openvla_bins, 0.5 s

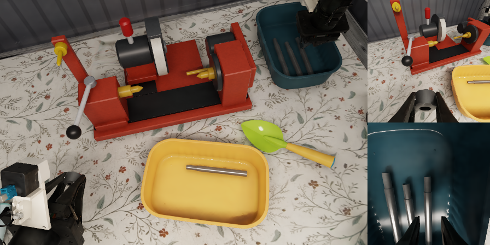R 317 -202 733, 6 30 95, 99 -10 -3, 31. L -180 96 464, 18 -63 75, 98 11 -14, 28. Camera 625, -8 -47 -88

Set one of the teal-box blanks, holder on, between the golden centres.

129 134 142 128 127 128 88 128 128 128 128 128 128 42
